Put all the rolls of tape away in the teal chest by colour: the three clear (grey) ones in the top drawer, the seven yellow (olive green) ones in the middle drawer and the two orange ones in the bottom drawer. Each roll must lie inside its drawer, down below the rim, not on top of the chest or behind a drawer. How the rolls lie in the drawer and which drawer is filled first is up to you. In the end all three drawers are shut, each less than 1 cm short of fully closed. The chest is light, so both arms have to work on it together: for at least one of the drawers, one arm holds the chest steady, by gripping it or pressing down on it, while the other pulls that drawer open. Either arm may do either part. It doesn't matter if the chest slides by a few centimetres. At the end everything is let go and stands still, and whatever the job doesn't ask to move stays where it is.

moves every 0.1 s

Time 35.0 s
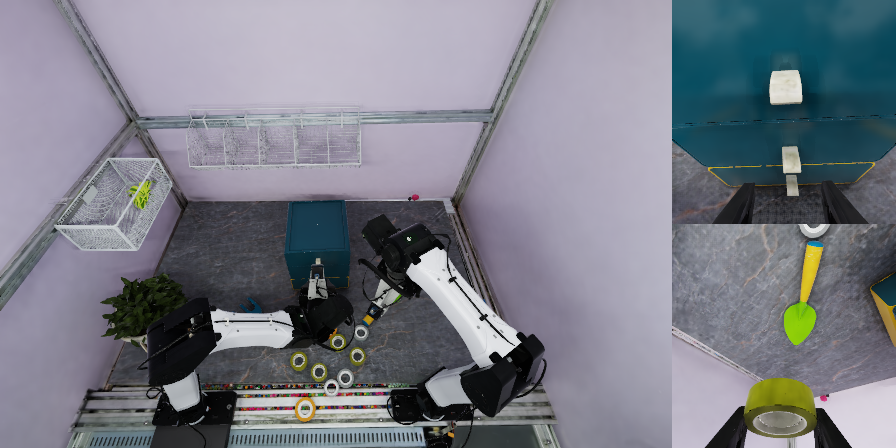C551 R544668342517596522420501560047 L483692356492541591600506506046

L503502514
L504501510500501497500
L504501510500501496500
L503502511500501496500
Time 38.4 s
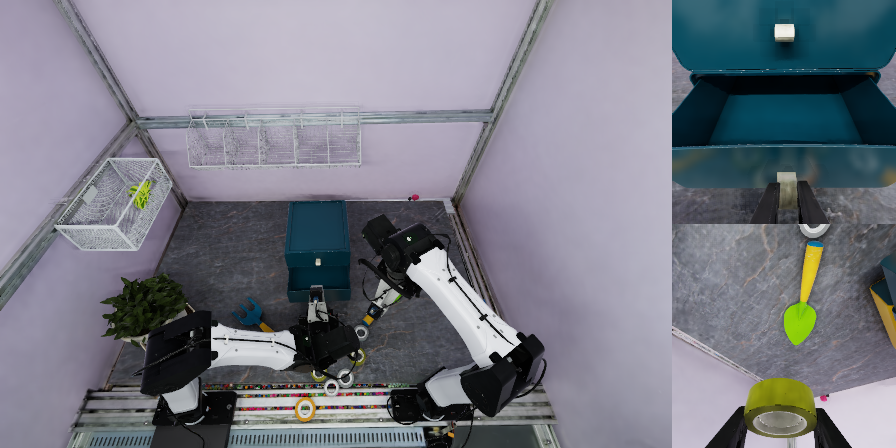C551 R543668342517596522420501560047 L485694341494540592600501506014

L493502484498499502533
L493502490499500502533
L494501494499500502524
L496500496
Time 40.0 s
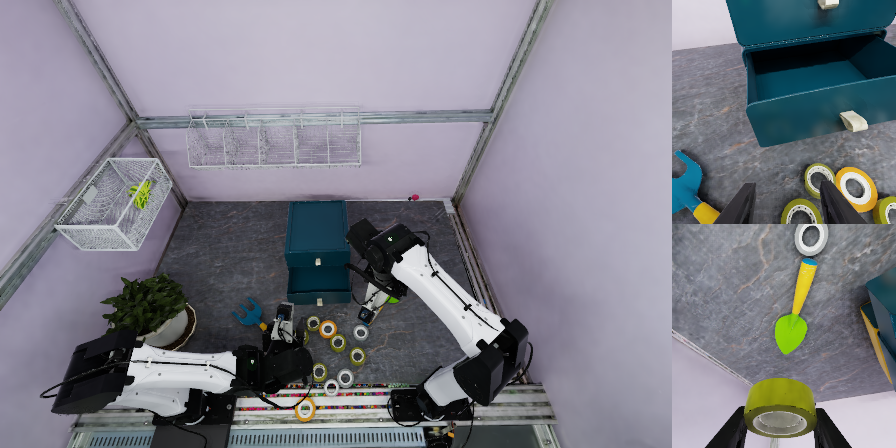C551 R535672343519596520414506551047 L466693329512545588599505484045

R461502514503492497490 L471493504497519501500
R461501515504492497490 L473492503497521501500
R461500515504492497490 L473494503497521503500
R460501515504491496490 L472497501497523504500
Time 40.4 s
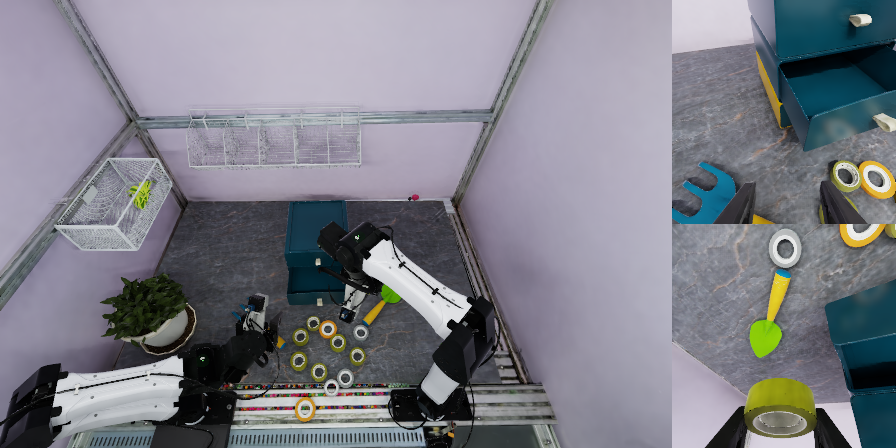C551 R523674346520596521410510541047 L454689332524546586596500473045

R460501514504491496490 L471502498497525506500
R460501514503490496490 L471508496496526508500
R463501513503491496490 L476510492495528508500
R468501511502491495490 L484512489494529508500
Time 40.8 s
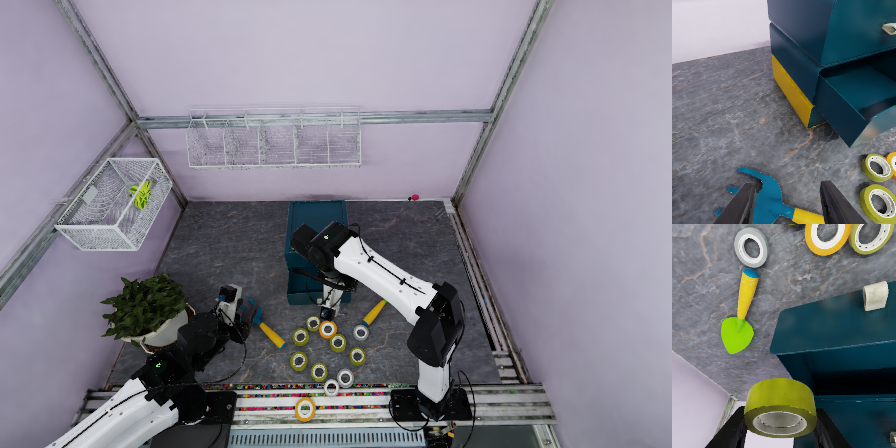C551 R507677350521595524406513531047 L436686336531547582593502464045

R474500508502492495490 L493511486495529506500
R480499506501493495490 L502504485497529502500
R485497504501494495490 L507495487500527500500
R492496503501496496490 L511489491503522498500
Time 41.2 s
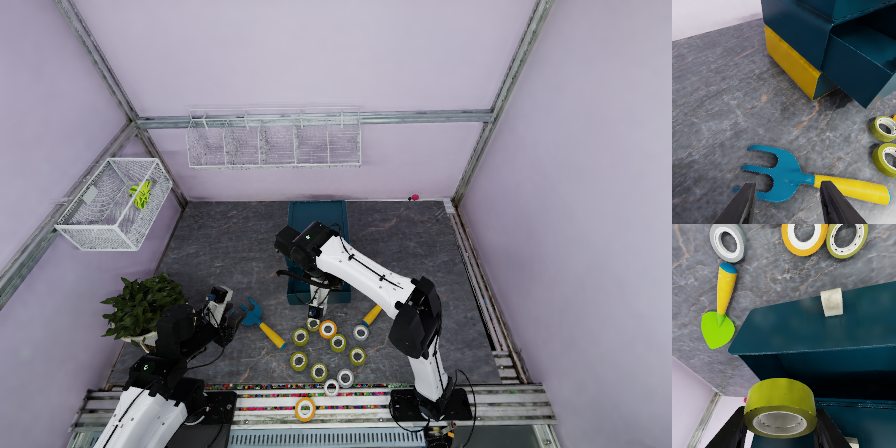C551 R499679353521594526404515525047 L429692334539556573587502451045

R495497502501496496490 L511486494505520498500
R496497501501496496490 L508486496505517498500
R494497502501496496490 L503485499505513498500
R492497502501496496490 L502485499505512499500
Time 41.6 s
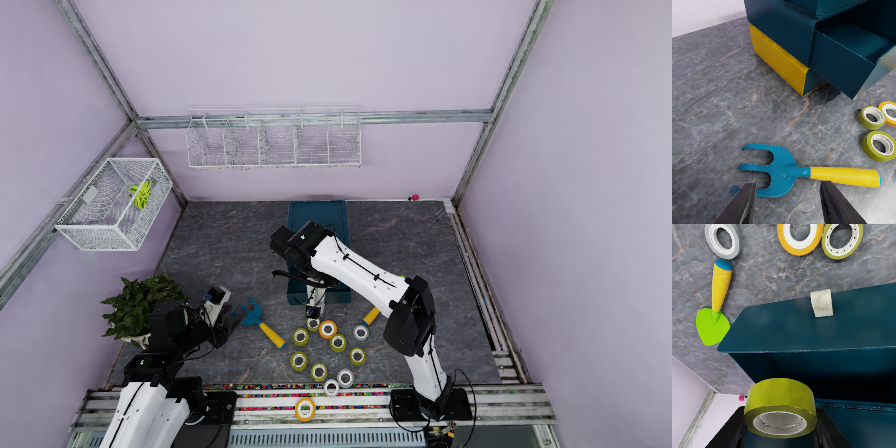C551 R497679353522594526404516522047 L429691333546557568583500444045

R492498502501496496490 L502486499506512499500
R494498501501496496490 L501486500506511499500
R496497500501497496490 L503487500506510498500
R499496500501498497490 L505487500506509498500
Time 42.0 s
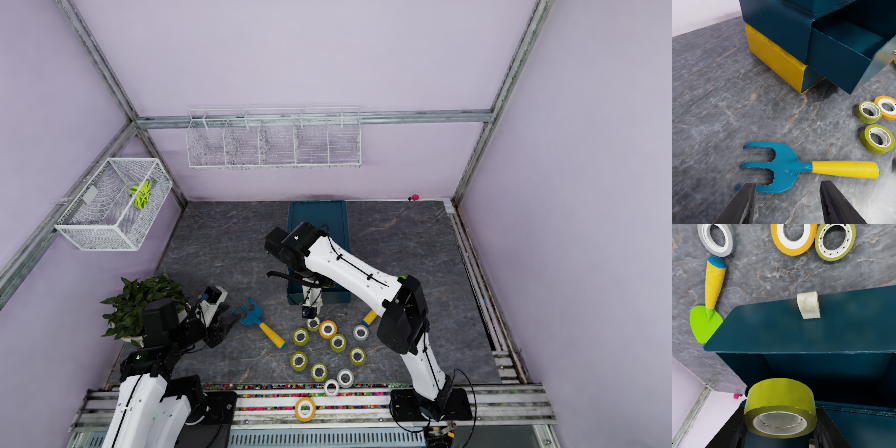C551 R494680354522594527403517519047 L427691333550557566580500440045

R501496500501499497490 L507487501506508499500
R502496500501499497490 L506487502506507499500
R502496500501499497490 L505487503506506499500
R502496500 L505488502506505498500
